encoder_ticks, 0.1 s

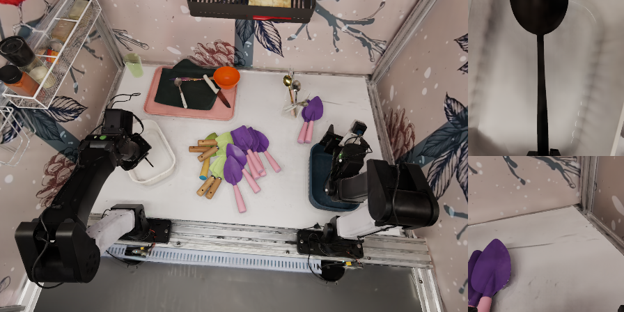R joints -2 88 10 69 12 7, 356 -355 124, 95 -25 -18, -27 -96 -7, 88. L joints 4 57 40 -49 -1 -46, 225 324 115, 39 6 -92, 71 -65 26, 6. Camera -131 -3 843, 45 2 -89, 7 -100 1
2020,3049,2159,2828,2185,2125,88,2088,2695,2497,1494,2039,1530,6

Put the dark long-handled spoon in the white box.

2020,3049,2159,2828,2185,2125,88,2101,2678,2428,1580,2062,1564,0
